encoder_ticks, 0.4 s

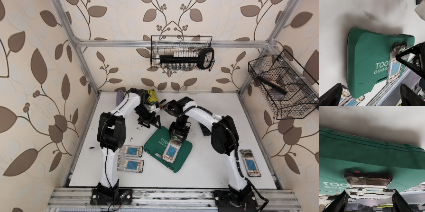R joints 36 130 113 -85 -19 59, 285 -29 86, -35 15 -92, -40 -92 1, 64. L joints -18 122 107 -82 33 12, 345 104 125, -25 -49 -83, -37 -75 55, 85. Camera -135 62 899, 63 1 -77, 1 -100 -1
2455,3530,3332,1084,1832,2714,64,1845,3440,3262,1116,2422,2180,85

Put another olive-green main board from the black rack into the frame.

2456,3535,3330,1097,1833,2715,58,1845,3440,3262,1116,2422,2180,84
